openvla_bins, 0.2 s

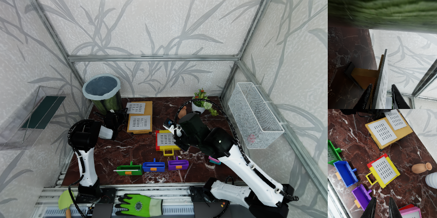R 59 122 648, -41 7 91, 55 -78 31, 17. L -274 12 1023, 29 -60 74, 5 -76 -64, 27. Camera 893, 0 -64 -77

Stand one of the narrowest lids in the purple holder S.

137 122 128 129 133 136 50 128 128 127 128 128 128 33
